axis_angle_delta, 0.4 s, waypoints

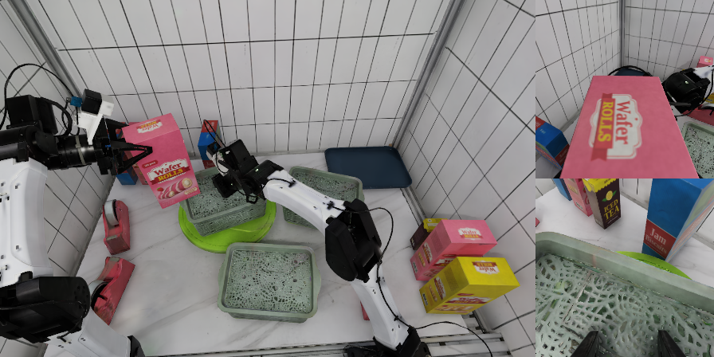R 468 105 178, 57 50 -65, 66 -76 -1, 45. L 367 232 431, 41 -88 -23, -91 -42 2, 62. Camera -94 -15 818, 66 -2 -75, -6 -100 -2

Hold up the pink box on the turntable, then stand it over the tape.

right position: -2.8 -4.9 5.2; rotation: 0.18 -0.26 -0.95 11.5
left position: 0.6 -0.6 0.0; rotation: 0.08 0.97 0.22 0.2; gripper: 5.2
